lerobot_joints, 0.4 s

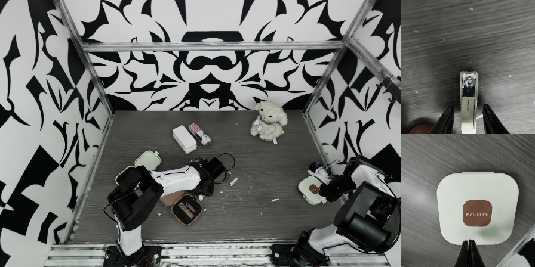R joints -40 86 54 -55 -9 -70, 216 -447 62, 15 9 -98, 52 -85 0, 0. L joints -48 105 64 -37 -10 -41, 254 52 21, 24 -3 -97, -14 -99 0, 32. Camera -122 67 885, 63 -1 -78, -1 -100 1
{"right_j1.pos": -40.0, "right_j2.pos": 86.1, "right_j3.pos": 53.5, "right_j4.pos": -54.7, "right_j5.pos": -9.5, "right_j6.pos": -70.4, "right_grip.pos": 0, "left_j1.pos": -48.5, "left_j2.pos": 105.4, "left_j3.pos": 64.1, "left_j4.pos": -36.6, "left_j5.pos": -9.8, "left_j6.pos": -41.1, "left_grip.pos": 35}

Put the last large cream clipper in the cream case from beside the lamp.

{"right_j1.pos": -40.0, "right_j2.pos": 86.1, "right_j3.pos": 53.5, "right_j4.pos": -54.7, "right_j5.pos": -9.5, "right_j6.pos": -70.4, "right_grip.pos": 0, "left_j1.pos": -48.4, "left_j2.pos": 105.6, "left_j3.pos": 63.9, "left_j4.pos": -35.8, "left_j5.pos": -9.6, "left_j6.pos": -41.1, "left_grip.pos": 36}
